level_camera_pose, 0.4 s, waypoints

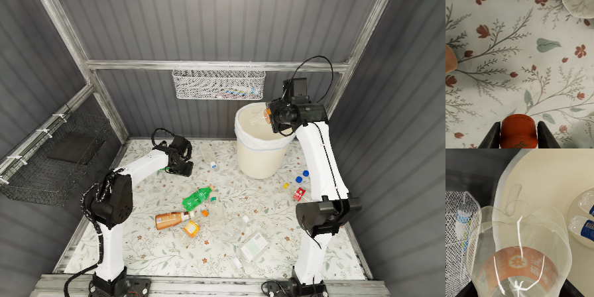R 189 437 576, -10 61 79, 31 77 -55, 59. L -185 745 529, 14 94 32, 96 -5 -27, 29. Camera 809, -1 74 68, 100 1 0
R547609394490561579531577445059 L454686382514594532596495473029

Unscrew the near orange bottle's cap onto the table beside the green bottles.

R547611396491561578532576444019 L452697382511595530596497472000
